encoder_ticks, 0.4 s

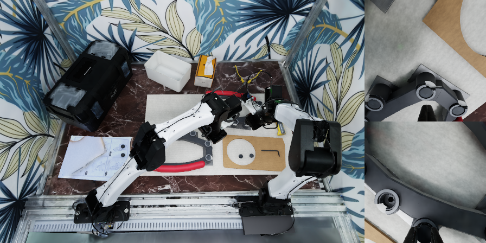R joints -7 95 54 -30 -16 -36, 349 -301 52, 34 23 -91, 53 -85 -2, 16. L joints -60 145 141 -83 0 -2, 259 -119 80, 1 -4 -100, -84 -55 1, 0. Camera -114 6 887, 49 -1 -87, -4 -100 -1
1971,3124,2663,1712,1867,1640,16,1366,3694,3654,1098,2043,2020,0

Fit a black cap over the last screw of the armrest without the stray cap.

1971,3124,2663,1714,1867,1640,1,1317,3645,3553,1332,2127,2178,17
